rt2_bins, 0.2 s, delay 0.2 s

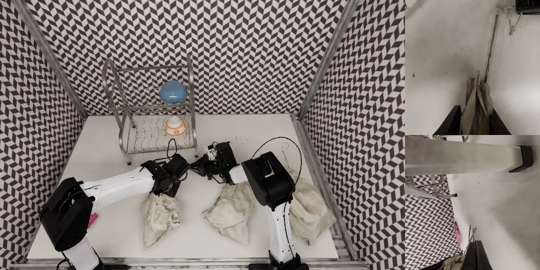R 400 1 43, 25 89 -38, -13 -36 -92, 2. L 302 93 76, 43 12 -90, -32 -91 -27, 28. Camera -112 -52 889, 63 0 -78, -1 -100 -1

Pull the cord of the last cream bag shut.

0 132 127 127 126 128 122 255 125 127 134 128 124 134 196
